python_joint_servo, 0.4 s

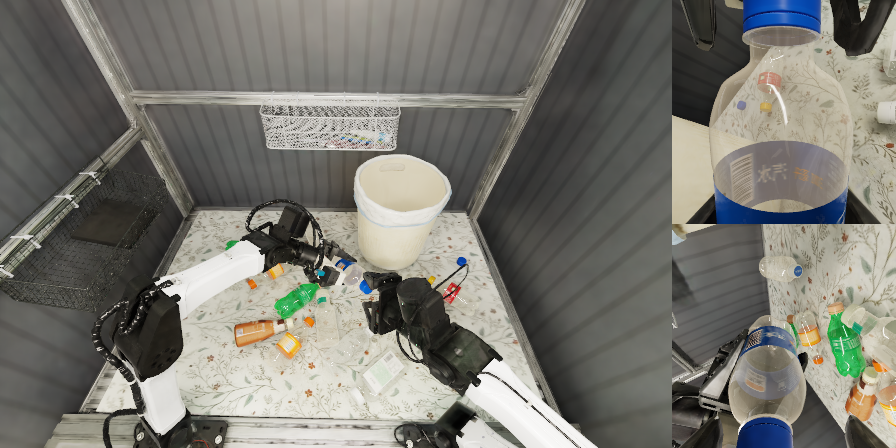R joints 36 50 42 -19 3 108, 258 -123 237, 74 49 -46, -53 -1 -85, 65. L joints -34 110 89 -25 50 88, 331 -75 206, -6 -88 -47, -63 40 -67, 57. Camera -62 -59 809, 68 2 -74, 2 -100 -1
right.servo_j([0.621, 0.868, 0.728, -0.336, 0.048, 1.884])
right.gripper.move(0.065)
left.servo_j([-0.597, 1.918, 1.556, -0.441, 0.869, 1.527])
left.gripper.move(0.057)

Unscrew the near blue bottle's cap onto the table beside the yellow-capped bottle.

right.servo_j([0.621, 0.865, 0.736, -0.307, 0.043, 1.882])
right.gripper.move(0.023)
left.servo_j([-0.598, 1.919, 1.561, -0.446, 0.867, 1.528])
left.gripper.move(0.016)
